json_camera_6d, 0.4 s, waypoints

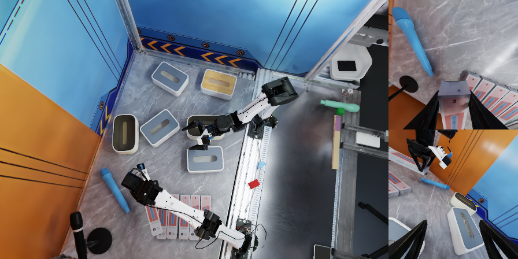R -28 43 1163, -95 32 1, -31 -92 -25, 93. L -210 272 1113, -21 24 95, 93 -23 27, 47. Camera 1299, 0 -29 -96
{"right": {"position": [-0.028, 0.043, 1.163], "rotation": [0.066, 0.240, -0.969, -0.308, -0.918, -0.248], "gripper": 0.093}, "left": {"position": [-0.210, 0.272, 1.113], "rotation": [-0.286, -0.942, 0.178, 0.935, -0.233, 0.268], "gripper": 0.047}}

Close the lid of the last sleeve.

{"right": {"position": [-0.028, 0.043, 1.162], "rotation": [0.067, 0.240, -0.969, -0.308, -0.918, -0.248], "gripper": 0.093}, "left": {"position": [-0.212, 0.311, 1.184], "rotation": [0.032, -0.982, 0.186, 0.999, 0.023, -0.046], "gripper": 0.036}}
